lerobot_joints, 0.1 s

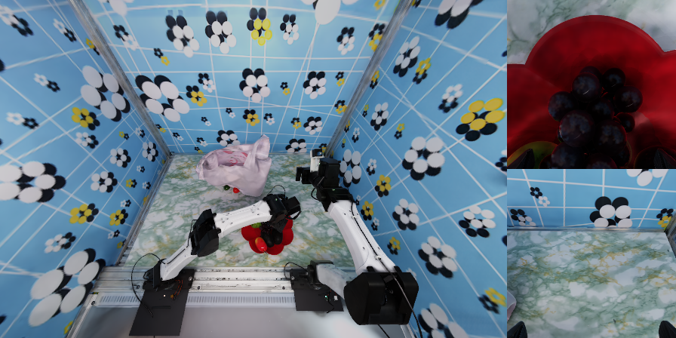R joints 1 71 59 -18 0 -1, 396 -304 254, 86 1 -50, 1 -100 0, 92. L joints -67 139 129 -72 -15 -31, 237 -136 65, 27 0 -96, -55 -82 -15, 88. Camera -47 -53 799, 64 0 -77, 0 -100 0
{"right_j1.pos": 0.6, "right_j2.pos": 70.5, "right_j3.pos": 59.2, "right_j4.pos": -18.4, "right_j5.pos": -0.2, "right_j6.pos": -0.6, "right_grip.pos": 100, "left_j1.pos": -67.0, "left_j2.pos": 138.9, "left_j3.pos": 128.5, "left_j4.pos": -72.4, "left_j5.pos": -14.6, "left_j6.pos": -31.2, "left_grip.pos": 95}

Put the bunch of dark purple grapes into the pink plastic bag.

{"right_j1.pos": 0.6, "right_j2.pos": 70.5, "right_j3.pos": 59.2, "right_j4.pos": -18.4, "right_j5.pos": -0.2, "right_j6.pos": -0.6, "right_grip.pos": 100, "left_j1.pos": -66.4, "left_j2.pos": 139.1, "left_j3.pos": 126.9, "left_j4.pos": -70.3, "left_j5.pos": -13.0, "left_j6.pos": -29.7, "left_grip.pos": 97}
